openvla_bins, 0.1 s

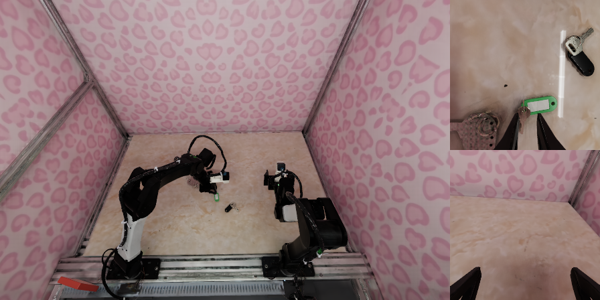R 257 109 929, 9 -57 82, 99 -2 -12, 91. L -53 200 937, 42 65 63, 4 68 -73, 20. Camera 885, -1 -64 -77

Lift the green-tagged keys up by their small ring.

128 128 128 128 128 128 255 128 128 128 128 129 128 56
